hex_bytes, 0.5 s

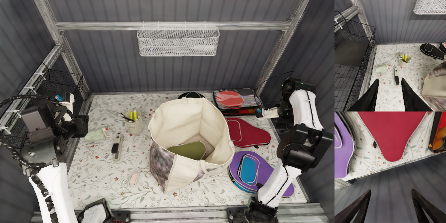R 538 691 503, 26 97 4, 27 -11 96, 84. L -314 506 393, -2 52 86, 100 0 2, 45. Camera 865, 0 77 64, 100 0 0

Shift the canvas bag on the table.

B2A80347C528A1DAC3544800800800800800800849
